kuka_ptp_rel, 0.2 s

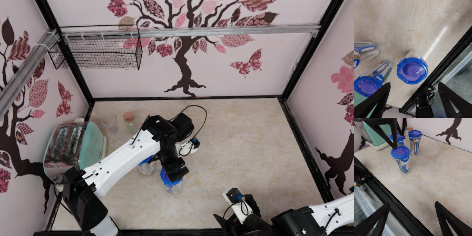R joints 106 48 40 -54 49 54, 71 -95 186, 63 51 -58, 63 -78 1, 87. L joints -46 94 93 -83 2 14, 208 80 201, 4 -8 -100, -87 -50 1, 92. Camera -125 51 882, 64 1 -77, -1 -100 -2

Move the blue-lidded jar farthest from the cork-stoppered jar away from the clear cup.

R: PTP_REL {A1 0.00, A2 0.00, A3 0.06, A4 0.00, A5 0.00, A6 0.00}
R: GRIP(85.7)
L: PTP_REL {A1 0.41, A2 -1.16, A3 -4.61, A4 5.28, A5 0.36, A6 0.47}
